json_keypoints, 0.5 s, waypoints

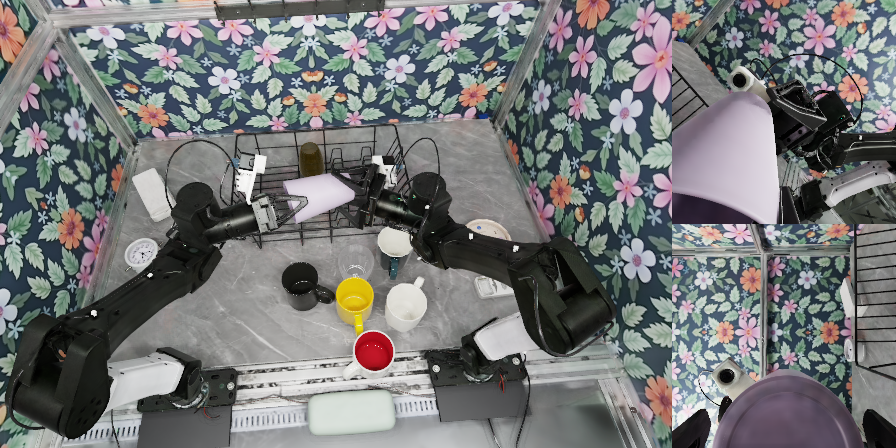R 314 -38 262, 45 89 2, 0 3 -100, 95. L 265 36 293, 27 -96 -1, -63 -19 75, 5. Camera -162 -8 885, 53 -3 -85, -8 -100 -2
{"right": {"points": [260.2, -144.9, 259.0, 313.7, -39.1, 319.2, 313.9, -36.1, 204.6]}, "left": {"points": [232.7, 151.6, 294.4, 257.6, 33.8, 301.9, 273.2, 38.5, 283.4]}}

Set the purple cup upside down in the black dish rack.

{"right": {"points": [260.2, -144.8, 259.2, 313.8, -38.1, 285.3, 313.9, -36.9, 238.9]}, "left": {"points": [232.8, 151.5, 294.6, 259.1, 34.2, 300.4, 271.8, 38.0, 285.4]}}
